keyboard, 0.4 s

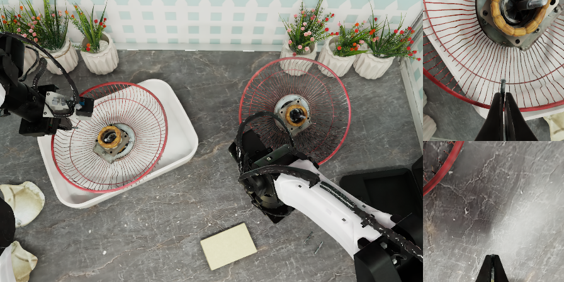R 148 823 243, 15 99 8, 59 -3 -81, 4. L -299 743 390, 33 94 9, -4 11 -99, 3. Camera 867, 2 90 43, 100 -2 0

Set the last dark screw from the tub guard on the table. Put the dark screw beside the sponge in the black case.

R> f2 x4 L> f1 x3
